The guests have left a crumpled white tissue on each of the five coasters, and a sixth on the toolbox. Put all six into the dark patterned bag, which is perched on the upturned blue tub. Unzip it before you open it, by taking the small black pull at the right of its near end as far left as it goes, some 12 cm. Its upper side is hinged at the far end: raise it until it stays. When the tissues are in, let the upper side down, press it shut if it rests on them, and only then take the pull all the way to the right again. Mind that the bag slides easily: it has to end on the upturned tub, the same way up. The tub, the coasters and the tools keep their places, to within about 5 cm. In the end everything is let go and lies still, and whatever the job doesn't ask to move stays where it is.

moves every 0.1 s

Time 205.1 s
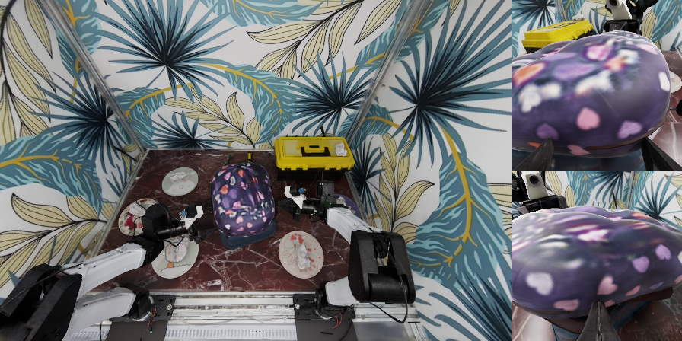C553 R522667337406526523524501597000 L465668321590522538537509407081

R493496493 L505499496
R493495490 L503497497
R492489490498498501500 L502491498
R492483490498497501500 L502485498498499499500
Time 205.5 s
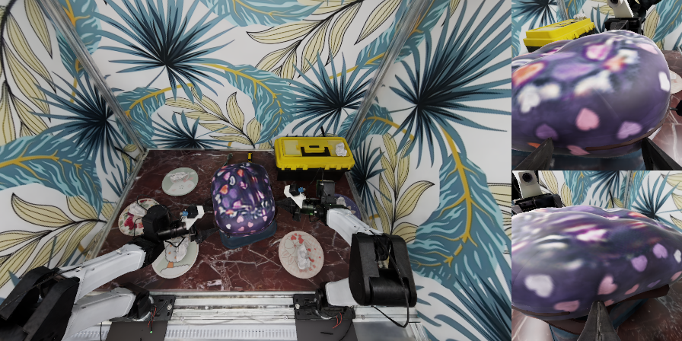C553 R522666337407528525526501597000 L465668321589523539538508408081

R493476491498497502500 L503476500497499497500
R494470495499497502500 L504470502496499495500
R495469496500498502500 L505469504495497493500
R495470496499498502500 L505470504493495491500
